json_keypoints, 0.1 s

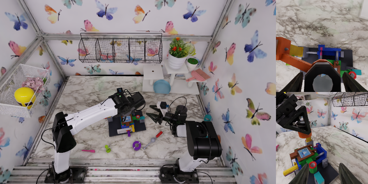R 316 -155 170, 41 91 -5, 91 -41 0, 52. L 309 9 197, 55 18 -82, 26 -96 -3, 72. Camera -125 -75 881, 63 -1 -77, 0 -100 1
{"right": {"points": [266.6, -264.3, 176.3, 283.3, -140.3, 169.9, 348.6, -169.8, 169.7]}, "left": {"points": [243.3, -12.1, 295.1, 321.0, -35.0, 195.4, 296.8, 53.6, 198.5]}}

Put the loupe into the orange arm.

{"right": {"points": [266.4, -264.2, 176.5, 283.1, -140.2, 170.1, 348.4, -169.7, 169.9]}, "left": {"points": [241.6, -12.5, 304.8, 327.3, -32.4, 211.1, 301.0, 56.1, 213.7]}}
